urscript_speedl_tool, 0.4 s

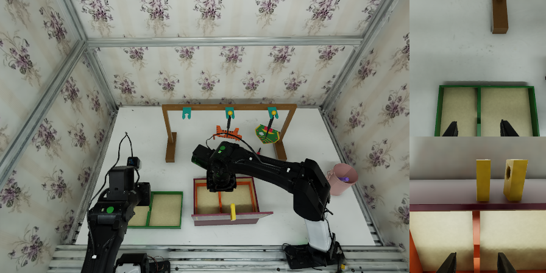R 57 791 359, 2 100 3, 100 -2 2, 38. L -221 711 327, -1 78 63, 100 0 1, 38. Camera 891, 0 79 61, 100 0 0

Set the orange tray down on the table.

speedl(in_tool([0.002, 0.002, 0.047, 0.01, 0.02, 0.01]), a=5) # right
rq_move(154) # right
speedl(in_tool([0.000, 0.000, 0.000, 0.00, 0.00, 0.00]), a=5) # left
rq_move(154) # left
